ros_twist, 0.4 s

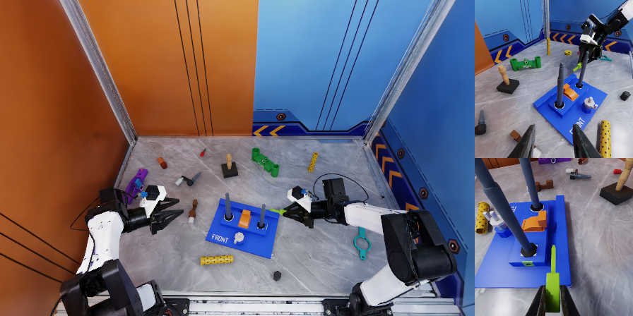R 296 -119 81, 20 85 -49, 96 -26 -7, 12. L 246 243 205, 45 -86 -25, -88 -47 0, 40. Camera -135 49 872, 66 1 -75, 1 -100 -1

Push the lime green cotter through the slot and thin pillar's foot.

right_twist: {linear: {x: -0.071, y: -0.051, z: -0.099}, angular: {x: -0.10, y: -0.04, z: -0.17}}
right_gripper: {position: 0.000}
left_twist: {linear: {x: 0.000, y: 0.000, z: 0.000}, angular: {x: 0.00, y: 0.00, z: 0.00}}
left_gripper: {position: 0.040}
